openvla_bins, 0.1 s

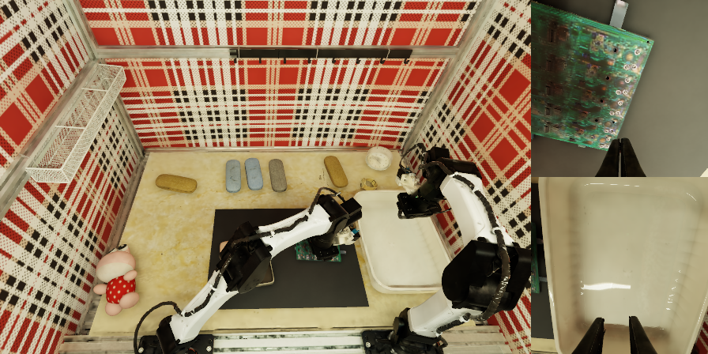R 420 113 848, -3 51 86, 99 -8 9, 20. L 166 236 885, 2 62 79, 23 76 -60, 3. Camera 895, 1 -64 -77

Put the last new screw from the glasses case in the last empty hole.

128 128 128 128 128 128 55 128 129 130 128 128 128 0
